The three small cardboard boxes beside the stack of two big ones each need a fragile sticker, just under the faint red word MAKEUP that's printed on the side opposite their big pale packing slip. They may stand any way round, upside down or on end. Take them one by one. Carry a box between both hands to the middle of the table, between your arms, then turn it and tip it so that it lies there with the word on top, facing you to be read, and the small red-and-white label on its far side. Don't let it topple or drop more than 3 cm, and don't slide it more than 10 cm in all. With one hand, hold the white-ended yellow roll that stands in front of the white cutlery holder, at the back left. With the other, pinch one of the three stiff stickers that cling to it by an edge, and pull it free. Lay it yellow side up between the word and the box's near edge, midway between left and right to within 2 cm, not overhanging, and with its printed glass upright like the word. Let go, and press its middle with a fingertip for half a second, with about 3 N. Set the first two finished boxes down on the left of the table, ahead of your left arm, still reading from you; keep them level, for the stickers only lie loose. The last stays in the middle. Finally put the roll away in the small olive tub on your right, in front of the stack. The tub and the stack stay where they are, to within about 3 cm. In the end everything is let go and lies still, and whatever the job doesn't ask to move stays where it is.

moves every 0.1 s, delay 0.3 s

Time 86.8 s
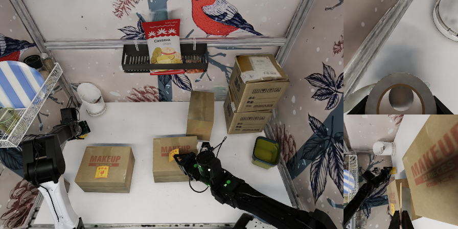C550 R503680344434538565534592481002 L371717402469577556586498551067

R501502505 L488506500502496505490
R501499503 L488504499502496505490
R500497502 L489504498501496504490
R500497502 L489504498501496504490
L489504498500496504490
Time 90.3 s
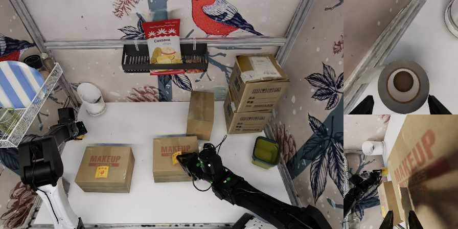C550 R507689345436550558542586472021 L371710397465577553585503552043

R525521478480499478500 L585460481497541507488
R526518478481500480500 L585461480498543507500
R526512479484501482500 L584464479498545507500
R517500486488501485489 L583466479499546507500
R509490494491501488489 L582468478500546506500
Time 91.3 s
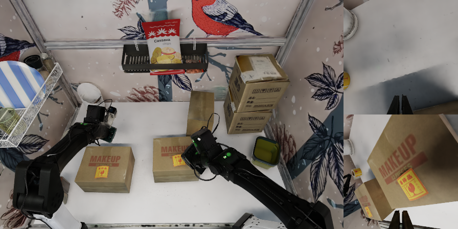C550 R511680344452576543562564455000 L430693383508581558589520459000

R490519506492503497500 L575496458504549501500
R495511501494502498500 L564512452501547501500
R497504499497501499500 L556521451499545501500
R498500497 L544523456498538500500
R499500496 L537521463498531499500
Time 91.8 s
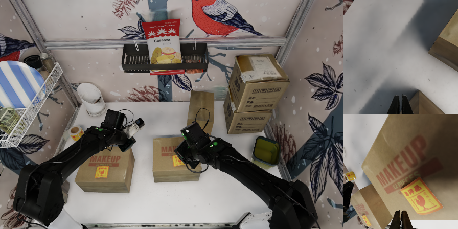C550 R506686349456582537563557448000 L458695370534583544553522418000

R500501495 L526511477499521497500
R500501495 L519502488501514496500
R500501495 L514494496502509495500
R500501496 L513491498503507495500
R501501497 L512491498502506495500
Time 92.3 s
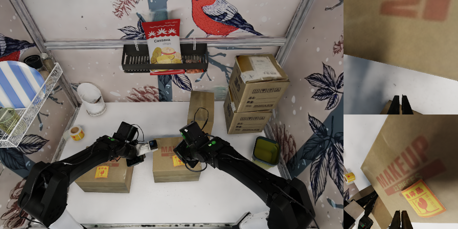C550 R506686349456582537563557448000 L467706356541587526524518404000

R502502498 L512491498502506495500
R502502498 L510492499502504495500
R501501499 L508493499502503497500
L505494499501502498500
L502495499
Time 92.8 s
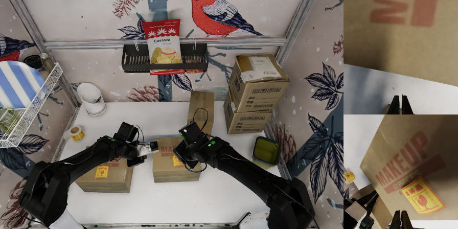C550 R506686348456582536563557447000 L469705356545586526520518404000

L500496500
L499496501
L499496501
L499496501
L499496501
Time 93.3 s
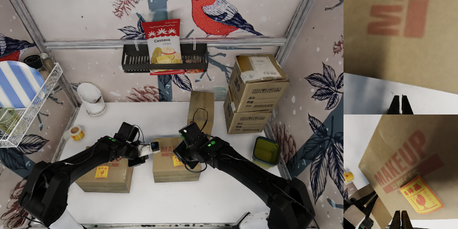C550 R506686348457583536563556447000 L471704356547585525518518403000

L499496501
L499497501
L500498501
hold
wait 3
R501506503501500501500
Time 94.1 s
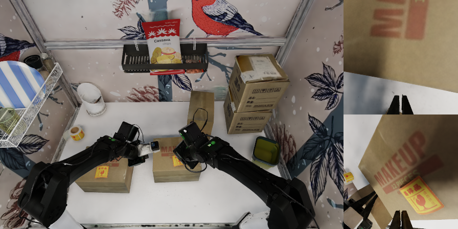C550 R506686348457583536563556447000 L471703356547585525518519404000

R502512506
R503518505
R504524501499500500500
R506527497497500498500
R508527495496499497500
R509525494495500496500
R509524494494500495500
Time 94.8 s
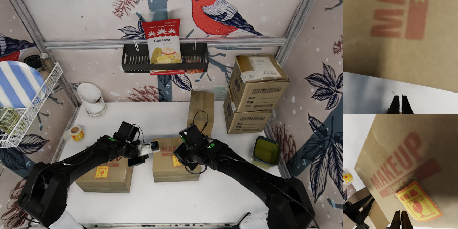C550 R506691348457583536563556446000 L471703356547585525518519403000

R507519496495500496500
R507516496496500497500
R507516496496500497500
R507516496496500497500
R507516496496500497500
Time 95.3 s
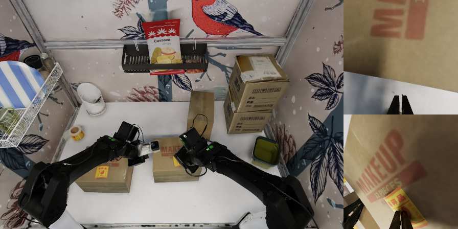C550 R507694347459585534564553445000 L471703356547585525519519404000

R507516496496500497500
R506514497497499498500
R504512498498499498500
R503504498
R503496498499500498500
R499480500502496499500
R496465503505493500500
R503462507511486498500
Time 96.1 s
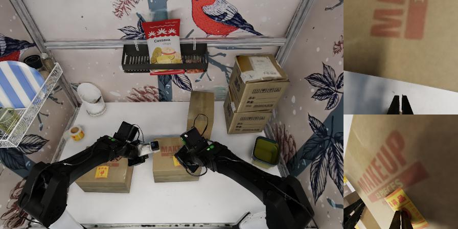C550 R507694347457584534564554446000 L471703356547585525519519404000

R510463511517480497500
R522470511521474494500
R528470510525470493500
R528472509529466492500
R527478507530463490500
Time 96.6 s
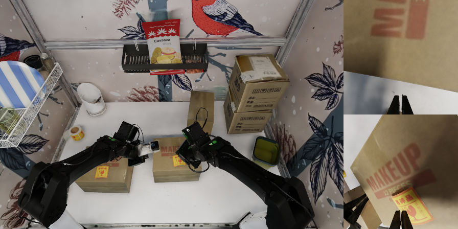C550 R511689351458584535574554459000 L471703356547585525519519404000

R522482506530462489527
R519482509532461490527
R516481509534460491519
R514479510535460491500
R511478511537460491500
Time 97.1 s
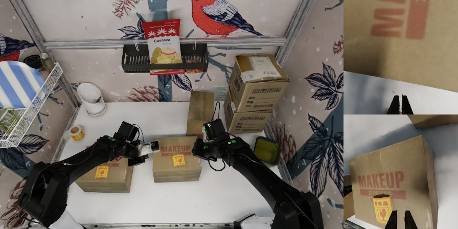C550 R526687354456580540588547503026 L471703356547585525519519404000

R509478512538460490500
R508479512539460490500
R507479512540460489500
R506479513541460488500
R505482514541461487500
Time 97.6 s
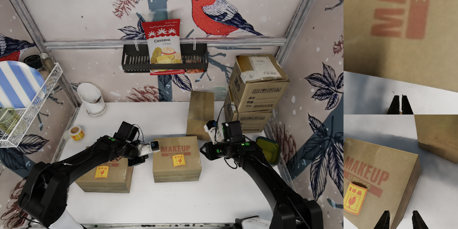C550 R536688358449574545582526551026 L471703356547585526519519404000

R502486514541461486500
R501490514540461485500
R498496512540461484500
R496500511541461484500
R490515502536461486500
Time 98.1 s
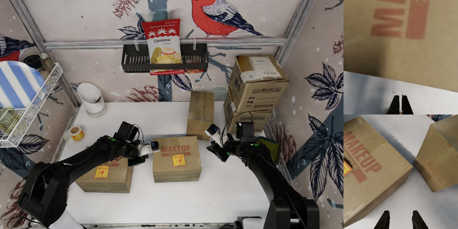C550 R542689362442565549554486583026 L471703356547585526519519404000

R486526496531461488500
R482531489522466493500
R481530485516472496500
R484512490513481500500
R488496497511487502500
